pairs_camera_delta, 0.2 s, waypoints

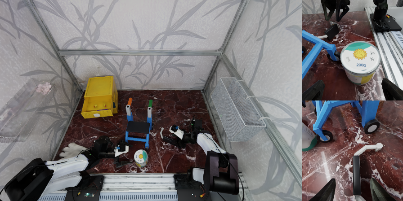R 140 250 859, -71 22 67, 40 -65 65, 59. L -125 321 789, 91 20 36, 6 80 -60, 91. Camera 903, 1 -63 -77

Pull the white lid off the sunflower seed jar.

R: position x=-9 y=-7 z=-18 rotation rx=-0.5 ry=-1.3 rz=+0.3 grip=+10 | L: position x=+3 y=+24 z=+9 rotation rx=-2.7 ry=+2.0 rz=+4.5 grip=+1
